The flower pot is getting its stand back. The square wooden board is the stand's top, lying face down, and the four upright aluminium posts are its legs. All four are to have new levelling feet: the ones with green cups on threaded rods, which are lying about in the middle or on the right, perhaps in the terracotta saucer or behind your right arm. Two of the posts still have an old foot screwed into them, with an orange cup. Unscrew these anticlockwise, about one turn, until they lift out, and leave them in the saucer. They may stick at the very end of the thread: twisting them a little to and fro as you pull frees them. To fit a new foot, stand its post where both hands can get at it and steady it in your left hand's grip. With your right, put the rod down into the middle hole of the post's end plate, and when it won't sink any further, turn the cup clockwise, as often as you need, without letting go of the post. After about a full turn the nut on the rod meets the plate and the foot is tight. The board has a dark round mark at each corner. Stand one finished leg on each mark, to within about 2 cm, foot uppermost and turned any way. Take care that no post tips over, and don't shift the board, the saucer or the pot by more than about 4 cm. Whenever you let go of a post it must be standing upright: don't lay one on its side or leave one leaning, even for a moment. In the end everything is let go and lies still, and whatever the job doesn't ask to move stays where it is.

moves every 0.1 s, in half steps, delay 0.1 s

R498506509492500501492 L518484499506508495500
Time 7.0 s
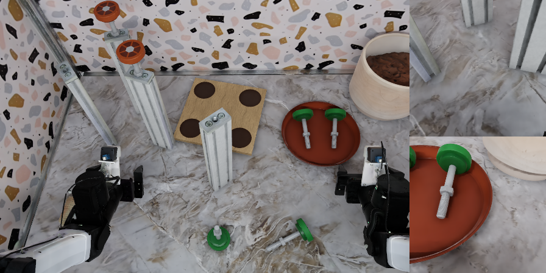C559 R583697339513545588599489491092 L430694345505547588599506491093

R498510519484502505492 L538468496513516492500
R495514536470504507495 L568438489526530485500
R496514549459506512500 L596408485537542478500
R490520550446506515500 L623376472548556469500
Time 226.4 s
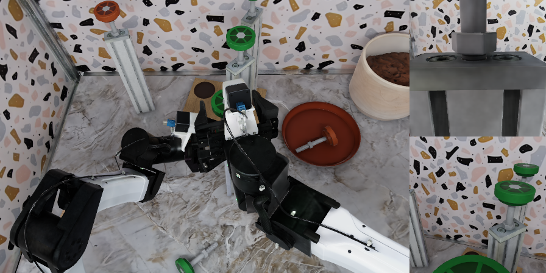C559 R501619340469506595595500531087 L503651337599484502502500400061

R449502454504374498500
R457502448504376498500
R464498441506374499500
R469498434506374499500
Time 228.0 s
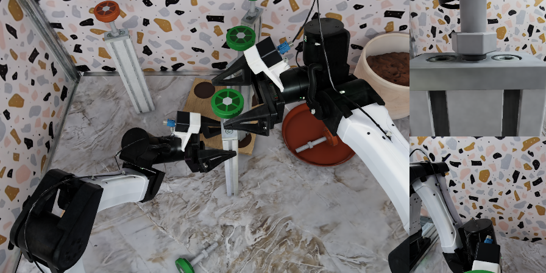C559 R497617336402504481481497598087 L503651337599484502502500400061

R506516502493496500500
R506514502494496501500
R506516502493496500500
R506516502493496500500
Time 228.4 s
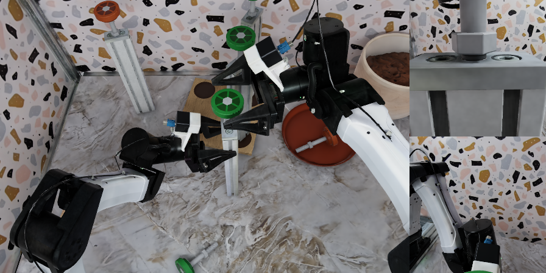C559 R497617336402504480480497598087 L503651337599484502502500400061

R506516502493498500500
R503514502
R502508501
hold
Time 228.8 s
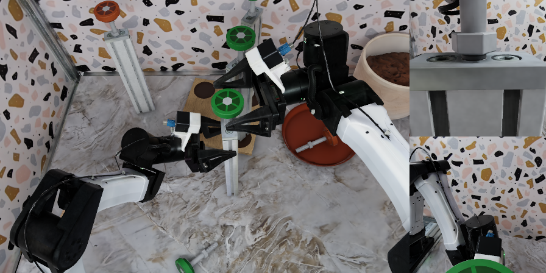C559 R498619336402504479479501598087 L503651337599484502502500400061

hold
hold
hold
hold
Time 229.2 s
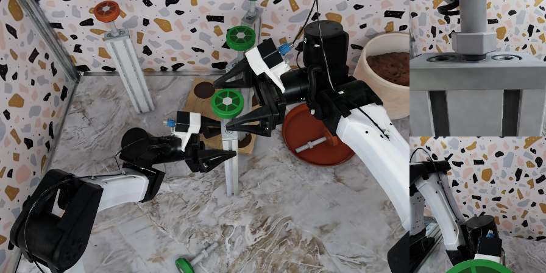C559 R498619336402504479479500598087 L503651337599484503502500400061

R500500500503500500495
R500500500503500500495
R500500500500500500492
R500496500500500500492
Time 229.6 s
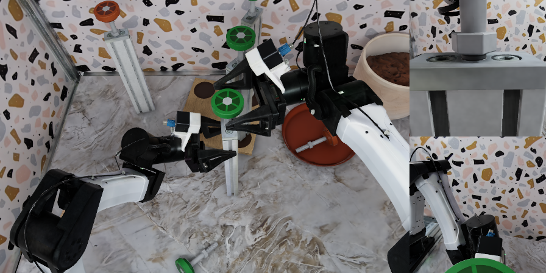C559 R498619336402504479479500598081 L503651337599484503502500400061

R500496500500500500492
R500496500502500501492
R500496500502500501492
R500496500502500501492
